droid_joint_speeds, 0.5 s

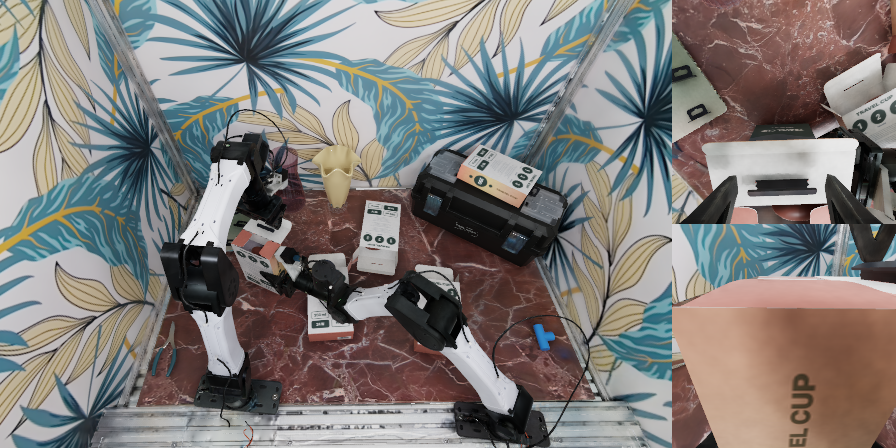R joints 59 142 86 56 -9 -2, 301 279 110, 36 93 -3, 93 -36 -1, 56. L joints -1 107 113 -88 5 20, 371 288 217, 12 -6 -99, -36 -93 1, 62. Camera -135 55 883, 61 6 -79, 10 -100 0

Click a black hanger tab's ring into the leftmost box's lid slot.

[0.00, 0.00, 0.00, 0.00, 0.00, 0.01, 0.40, 0.00, -0.01, -0.02, 0.02, -0.01, 0.00, 0.31]
